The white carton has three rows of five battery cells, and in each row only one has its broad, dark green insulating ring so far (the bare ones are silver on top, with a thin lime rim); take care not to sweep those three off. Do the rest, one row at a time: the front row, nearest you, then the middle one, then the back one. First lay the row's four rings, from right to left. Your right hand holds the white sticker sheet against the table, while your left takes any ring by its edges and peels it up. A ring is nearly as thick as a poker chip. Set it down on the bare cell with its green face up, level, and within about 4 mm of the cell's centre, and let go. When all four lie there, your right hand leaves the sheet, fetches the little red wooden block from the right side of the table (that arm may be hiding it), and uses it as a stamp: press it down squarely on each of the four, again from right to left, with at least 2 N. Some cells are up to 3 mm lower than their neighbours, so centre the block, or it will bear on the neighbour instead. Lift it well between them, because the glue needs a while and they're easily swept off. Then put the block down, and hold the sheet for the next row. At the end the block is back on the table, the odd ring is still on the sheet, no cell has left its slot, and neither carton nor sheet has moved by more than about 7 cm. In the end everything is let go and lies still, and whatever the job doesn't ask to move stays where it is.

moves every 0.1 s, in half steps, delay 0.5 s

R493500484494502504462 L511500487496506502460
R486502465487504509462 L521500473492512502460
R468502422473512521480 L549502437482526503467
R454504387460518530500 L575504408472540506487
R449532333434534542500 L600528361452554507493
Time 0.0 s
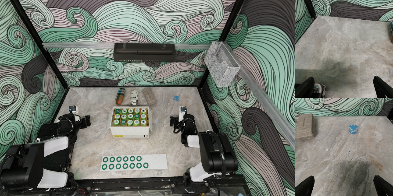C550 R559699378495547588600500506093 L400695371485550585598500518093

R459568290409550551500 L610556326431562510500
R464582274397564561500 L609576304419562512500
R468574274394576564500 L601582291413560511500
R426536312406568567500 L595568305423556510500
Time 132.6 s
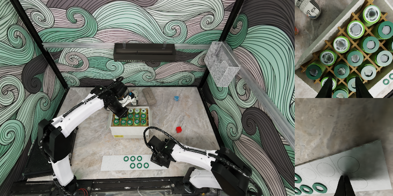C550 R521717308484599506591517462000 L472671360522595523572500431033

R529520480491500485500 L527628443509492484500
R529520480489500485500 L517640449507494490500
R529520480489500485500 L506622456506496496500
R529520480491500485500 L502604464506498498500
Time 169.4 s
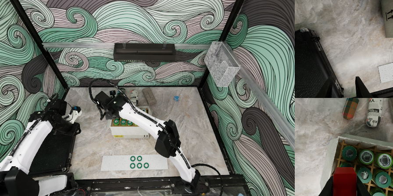C550 R461672363486586550597502523029 L409680337507596526597500476034

R500492502
R500494502
R500494502
R500494502
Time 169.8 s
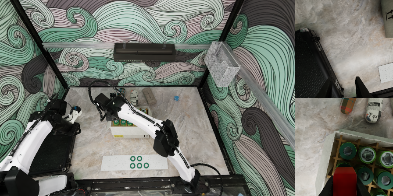C550 R462676363490588547597499523029 L409680337507596526597500476034

R500494502
R500494502
R498496500
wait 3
R500502500
R500504500
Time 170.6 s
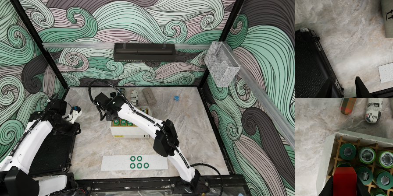C550 R462675363490587547598499522029 L409680337507596526597500476034

R498510500500498498490
R498514500
R498520500498498496490
R498524502
R500530500496500494490
R498534500496498494490
R500540498494498492490
R502542498494498492490
R502546496493498490490
R504548494491498489490
R504548492491498487490
R507552490489498487490
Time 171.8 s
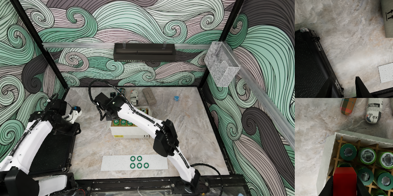C550 R461675363490587548598500522029 L409680337507596526597500476034

R509558488487498485490
R511562487487498485490
R513566485485498483490
R513572483483498481490
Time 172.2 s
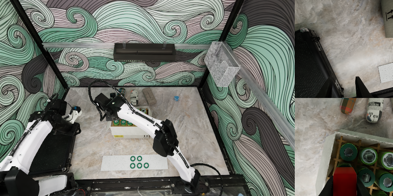C550 R461676363490588547598499522029 L409680337507596526597500476034

R515576481483498481490
R517580479481498479490
R500500500500500500490
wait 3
R509530488490498491490
R515558479483498485490
R515556479483498485490
R515556479483498485490
R511500489496500498490
R506444496507500510490
R506434494507500512490
R508426492509500515490
R508436494507500512490
R506454494506500508490
R504472496504500504490
R504482498
R504480498
R502480498
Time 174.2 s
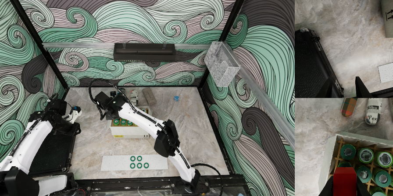C550 R462672363487586549598502522029 L409680337507596526597500476034

R504482498
R502482498
R502488498
R502494498
hold
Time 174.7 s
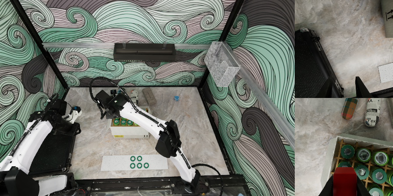C550 R462669363486586550598503522029 L409680337507596526597500476034

hold
hold
R500504500
R502504500
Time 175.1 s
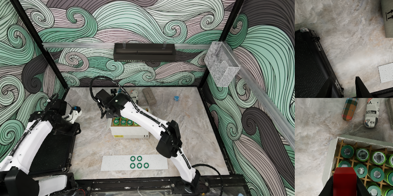C550 R462667363485585551597504522029 L409680337507596526597500476034

hold
hold
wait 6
R502486500502500504490
R508474500504500506490
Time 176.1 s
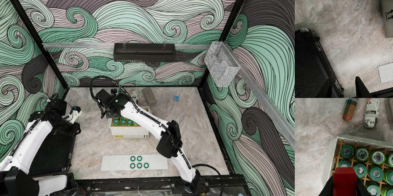C550 R462667363485585551597504522029 L409680337507596526597500476034

R538466500
R566462502504500502490
R612470504504496500490
R636476509506490500490
R646486510508482502490
R633482515512474507490
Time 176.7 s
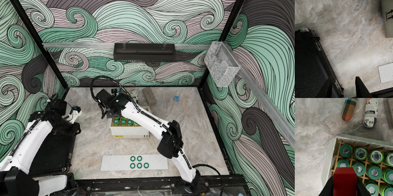C550 R464666362485585551598504522029 L409680337507596526597500476034

R617496522518470509490
R609512528522468507490
R607548526520470503490
R605570526518472501490
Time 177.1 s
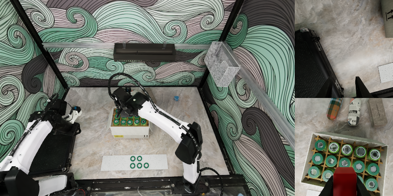C550 R486662361488584552598502520029 L409680337507596526597500476034

R603586524518472499490
R601590527518472497490
R607590530520480497490
R612588532520488497490
